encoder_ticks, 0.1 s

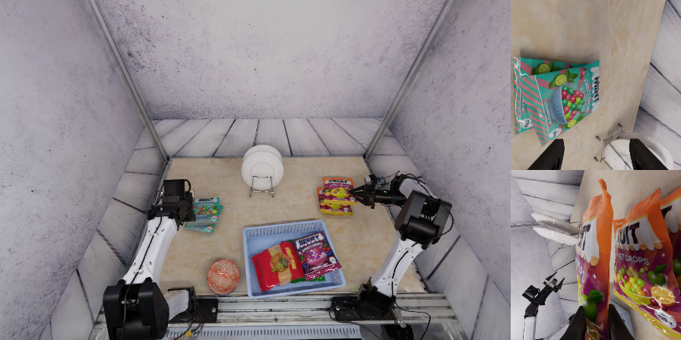R joints -29 125 93 -71 -68 -11, 410 -357 122, 39 85 -36, -18 -31 -93, 16. L joints 3 71 55 -36 -1 -91, 334 328 169, 62 4 -78, 78 5 62, 57. Camera -125 68 900, 66 0 -75, -1 -100 -1
1723,3470,3111,1243,1273,1922,16,2084,2851,2675,1634,2042,1016,57

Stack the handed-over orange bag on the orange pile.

1723,3470,3110,1245,1273,1922,0,2087,2852,2675,1638,2043,1014,58
